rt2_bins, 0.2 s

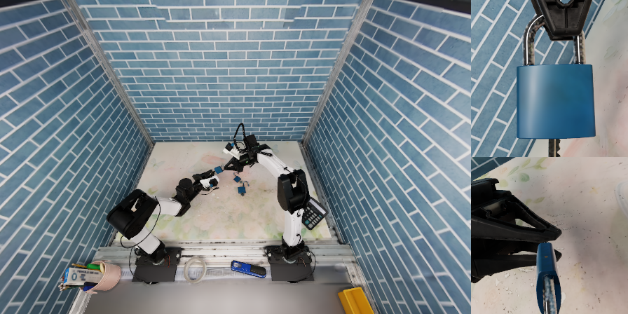R 375 -13 201, -6 87 -49, 91 -15 -39, 5. L 369 72 163, 83 -55 -9, -39 -45 -81, 19. Camera -139 -59 903, 64 0 -77, -1 -100 -1

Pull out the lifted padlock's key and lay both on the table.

0 126 129 128 128 128 128 255 129 135 123 129 130 130 213
